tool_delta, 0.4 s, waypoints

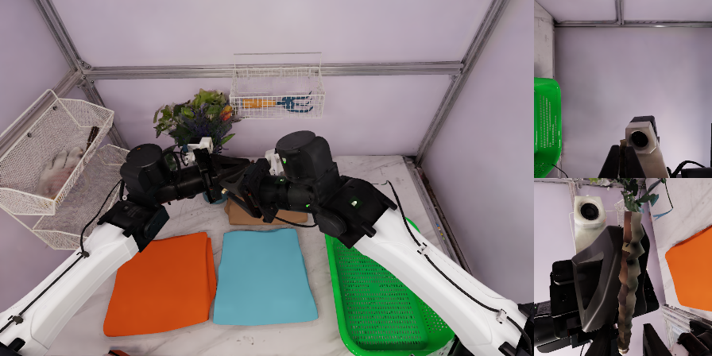R -83 411 337, -84 38 40, 33 93 -18, 24. L -61 413 399, 92 1 39, 1 -100 2, 5. Camera 807, -2 75 66, 100 3 0

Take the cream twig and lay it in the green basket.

R502497504501502499476 L500500499500500500495
